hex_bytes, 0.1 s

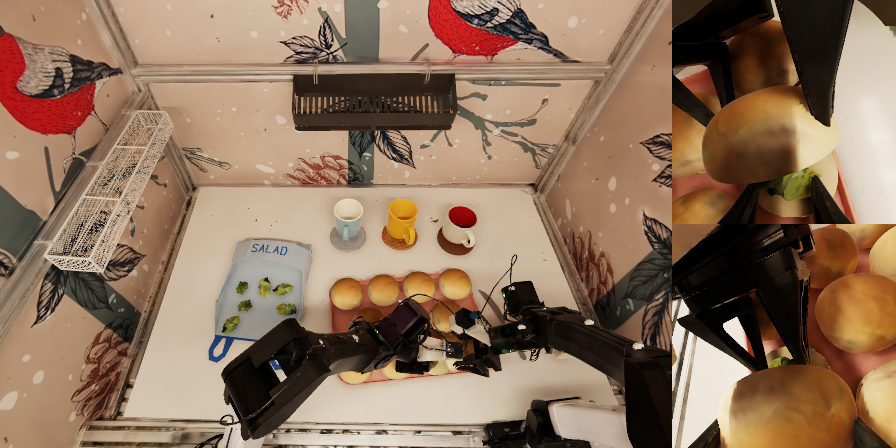R 254 835 282, -78 63 0, 16 20 97, 69. L 204 853 281, 66 74 10, -13 24 -96, 38. Camera 897, -1 79 61, 100 1 0

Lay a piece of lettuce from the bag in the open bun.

8008008008008008004468008008007F17FA7F7546
